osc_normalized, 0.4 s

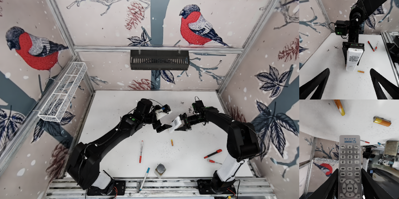R 313 -95 141, -10 90 -41, -97 -19 -18, 49. L 299 -30 242, 25 -86 -44, -97 -23 -10, 91. Camera -99 85 884, 64 -2 -76, -1 -100 2

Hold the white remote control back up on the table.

[0.003, 0.001, 0.004, -0.008, 0.002, -0.008, 0.88, -0.004, -0.003, 0.004, -0.005, 0.003, -0.010, -1.00]
